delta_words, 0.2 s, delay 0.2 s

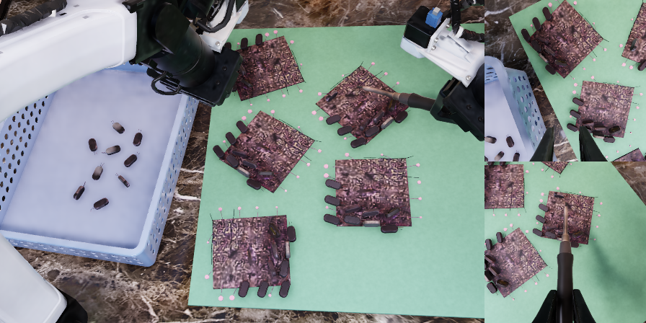R 170 627 410, -38 86 34, 65 -2 76, 15. L -113 628 467, 16 94 31, 87 2 -49, 26. Camera 736, -11 87 49, 99 12 0

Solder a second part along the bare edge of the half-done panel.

R near 1 tipaway 0 close 15 L left 109 down 9 near 12 tipaway 5 ccw 17 tipright 3 open 1
